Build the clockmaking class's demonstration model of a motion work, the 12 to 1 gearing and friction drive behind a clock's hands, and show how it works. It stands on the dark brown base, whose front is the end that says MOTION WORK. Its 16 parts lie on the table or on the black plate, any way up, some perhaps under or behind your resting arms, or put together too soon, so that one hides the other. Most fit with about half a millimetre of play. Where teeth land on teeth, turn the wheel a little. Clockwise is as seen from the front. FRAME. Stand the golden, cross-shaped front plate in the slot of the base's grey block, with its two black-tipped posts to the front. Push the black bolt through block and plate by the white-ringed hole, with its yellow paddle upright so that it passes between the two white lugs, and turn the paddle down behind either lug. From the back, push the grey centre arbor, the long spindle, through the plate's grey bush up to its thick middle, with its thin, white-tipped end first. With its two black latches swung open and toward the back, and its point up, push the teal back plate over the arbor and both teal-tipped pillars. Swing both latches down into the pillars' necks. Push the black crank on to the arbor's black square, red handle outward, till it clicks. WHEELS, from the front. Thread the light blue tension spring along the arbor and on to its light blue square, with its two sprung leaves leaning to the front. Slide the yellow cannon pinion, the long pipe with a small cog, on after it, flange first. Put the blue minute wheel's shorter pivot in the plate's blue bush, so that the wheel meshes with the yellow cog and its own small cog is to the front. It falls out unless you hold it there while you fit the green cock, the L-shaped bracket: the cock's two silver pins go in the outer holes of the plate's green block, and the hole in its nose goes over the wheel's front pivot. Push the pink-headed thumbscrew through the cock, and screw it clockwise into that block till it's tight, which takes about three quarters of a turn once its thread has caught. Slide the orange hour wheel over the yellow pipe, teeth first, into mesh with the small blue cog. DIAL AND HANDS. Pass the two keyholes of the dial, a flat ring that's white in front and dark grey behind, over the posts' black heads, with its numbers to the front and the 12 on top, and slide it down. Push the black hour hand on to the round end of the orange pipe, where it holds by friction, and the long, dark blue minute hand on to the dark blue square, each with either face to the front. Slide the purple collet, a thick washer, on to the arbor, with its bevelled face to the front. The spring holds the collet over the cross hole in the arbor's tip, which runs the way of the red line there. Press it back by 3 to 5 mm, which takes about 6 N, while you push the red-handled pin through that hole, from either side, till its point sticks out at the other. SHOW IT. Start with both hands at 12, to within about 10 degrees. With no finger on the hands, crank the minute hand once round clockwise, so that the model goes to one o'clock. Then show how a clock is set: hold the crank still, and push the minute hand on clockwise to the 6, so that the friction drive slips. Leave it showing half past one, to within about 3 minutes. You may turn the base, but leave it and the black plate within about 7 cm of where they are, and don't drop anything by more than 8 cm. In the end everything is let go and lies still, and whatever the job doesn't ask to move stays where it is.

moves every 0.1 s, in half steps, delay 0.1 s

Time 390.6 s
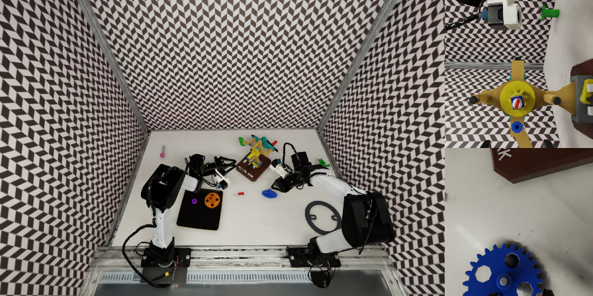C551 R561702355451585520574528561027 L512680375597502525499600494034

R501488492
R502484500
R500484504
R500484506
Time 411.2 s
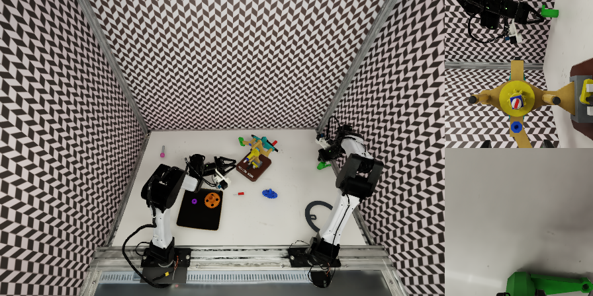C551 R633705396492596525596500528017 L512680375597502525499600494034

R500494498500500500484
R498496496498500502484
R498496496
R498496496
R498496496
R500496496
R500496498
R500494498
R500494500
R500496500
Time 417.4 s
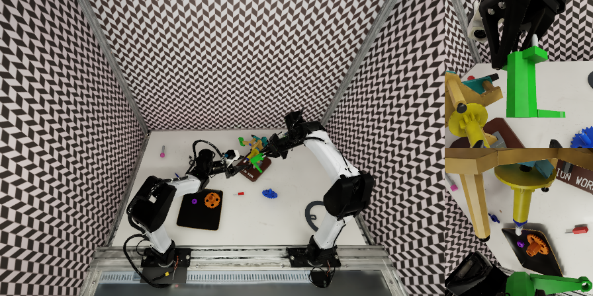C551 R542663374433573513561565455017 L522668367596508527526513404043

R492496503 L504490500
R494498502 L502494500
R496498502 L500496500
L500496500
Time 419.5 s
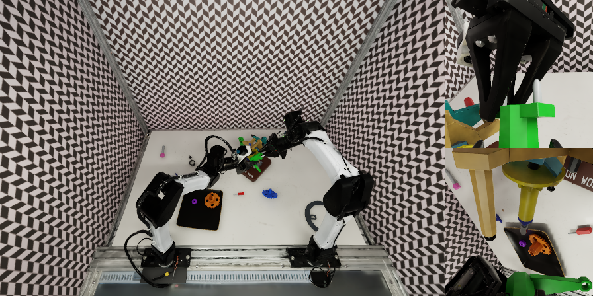C551 R541663374432572514561566456017 L534664369596506527526515405043

L502514502
L500514502
L500514502
L500512500
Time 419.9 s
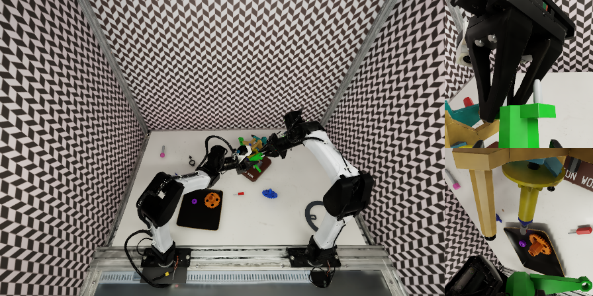C551 R541663374432572514561566456017 L534664370596507527526515405043

L500508500
hold
hold
hold
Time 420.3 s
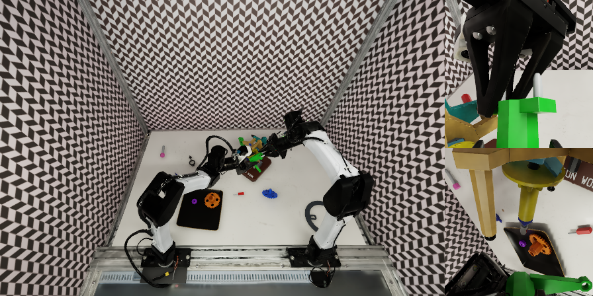C551 R541663374432572514561566456017 L534665370596508527526514404043

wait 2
L500500500500500500460
L500500500500500500460
L500500502500498500473
L500500500502500500473
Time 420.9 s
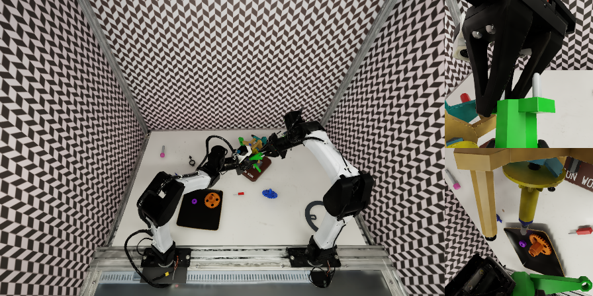C551 R541663374432572514561566456017 L535665369596508527526513404027

L500500500502500502473
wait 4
R500502498500500500517
R500502498500500500517
R500502498500500500515
R500502500 L500494500500500498475
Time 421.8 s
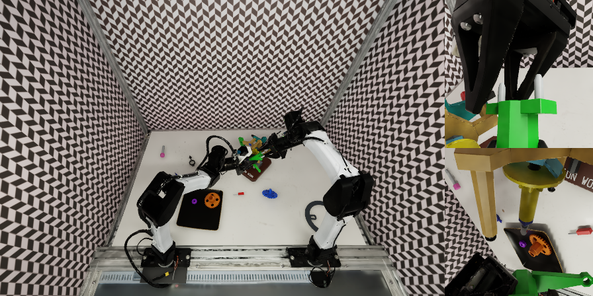C551 R541663374432572514561566456033 L534666370596509527526514404026

R500502498 L500492500500500496475
R500502500 L500492500500500496475
R500502498 L500492500
R500502500 L500492500
R500502500 L500492500
R500502500 L500492500
R500502500 L500494500
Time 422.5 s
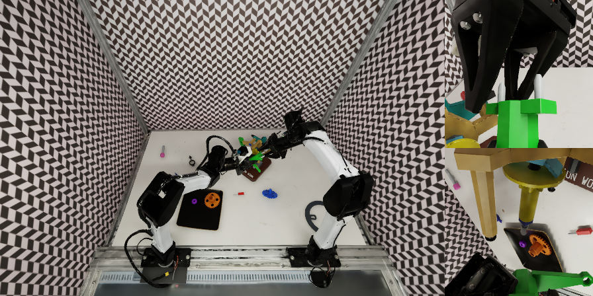C551 R541663374432572514561566456033 L534666370596509527526514404026

R500502498
R500500500
R500500500
hold
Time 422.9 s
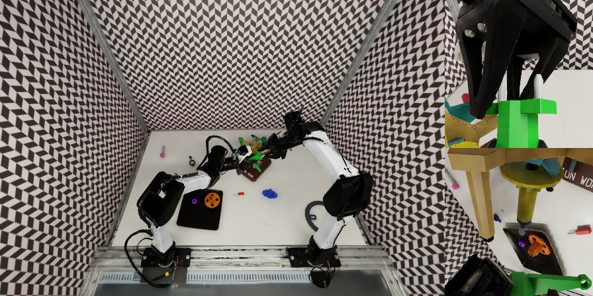C551 R541663374432572514561566456033 L534665370596508527526514404026

hold
R513486491496500500500
R527474482494498498500
R527474482494498498500
R529464486500496500500
R531468488502498502500
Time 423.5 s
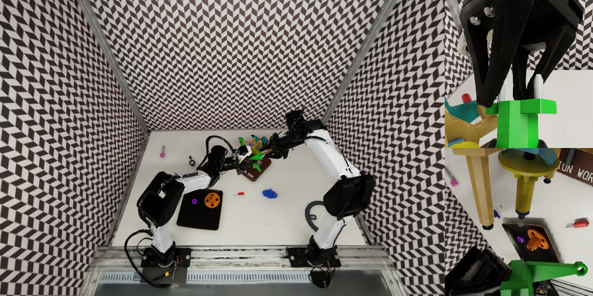C551 R542661372432572512561565455033 L534665370596508527526514404026

R531466488504498502500
R527464488506498502500
R523460488508496501500
R519458489510496501500
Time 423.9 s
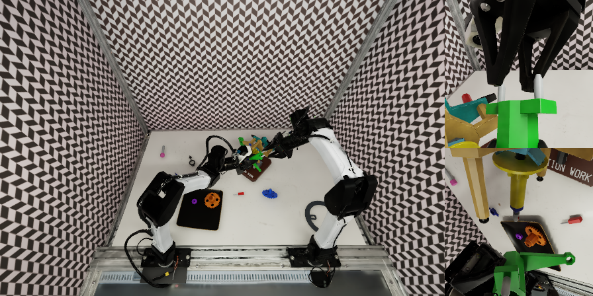C551 R546659371432572511561565455033 L534665370596508527526514404026

R519460489510498501500
R519462489508498501500
R519460489508498503500
R517464491508498503500
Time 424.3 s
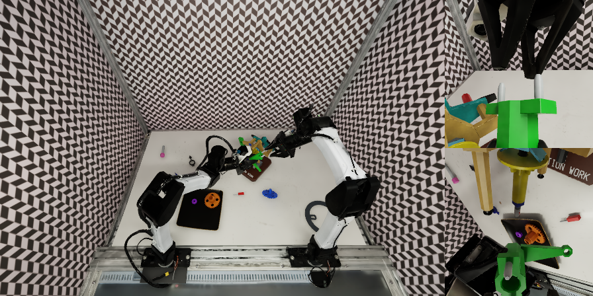C551 R548656371432572512561566456033 L534665370596508527526514404026

R513470491508498501500
R509474491506498502500
R508474493506498502500
R508474493506498502500
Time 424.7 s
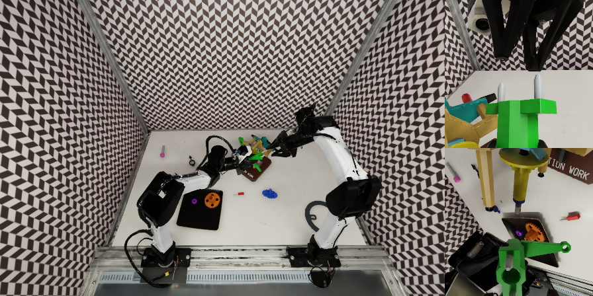C551 R549656370431572512561566457033 L534665370596508527526514404026

R508476495506500502500
R508482495
R504488496
R502494498
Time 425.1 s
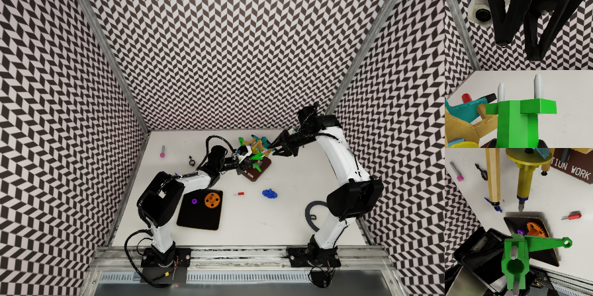C551 R550653370431571513561567458033 L534665370596508527526514404026

hold
hold
hold
R508490475506494502505 L477490512496492502490
R516478449512488503505 L456478523494484502490
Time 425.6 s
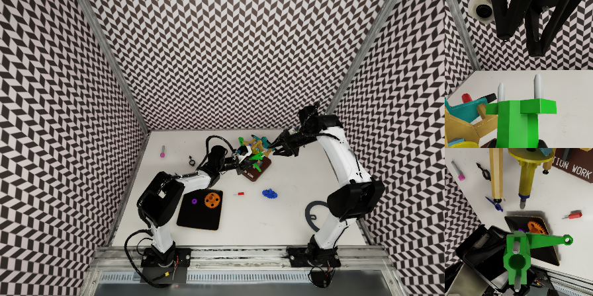C551 R550652369431571514561568459035 L534665370596508527526513404026

R525470424514484505500 L436466531492476505490
R519478432510486505500 L440464526494478502490
R511496429510482501500 L434466527492476503490
R505518423508478497500 L429476523488476505490
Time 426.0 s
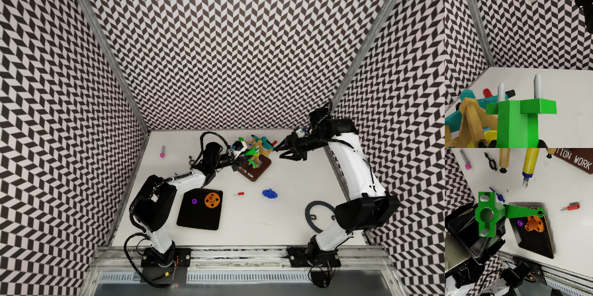C551 R554645359428567517562573471037 L527659374593509537536513407026

R504530414506474496500 L418480526484472507490
R500540420505474488500 L408474525484468505490
R497552428505472482500 L405472519484468505490
R496566438500474474500 L407480515484468505490
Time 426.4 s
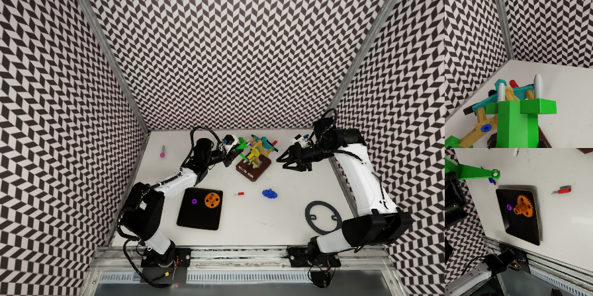C551 R555648347428569512566572482037 L514654377586512549548511413026

R496578446498474468500 L407486511482468505490
R501580452497476464500 L404490505482468505490
R505580458499478464500 L406492503482468505490
R511586459501476458500 L434500501484478503490
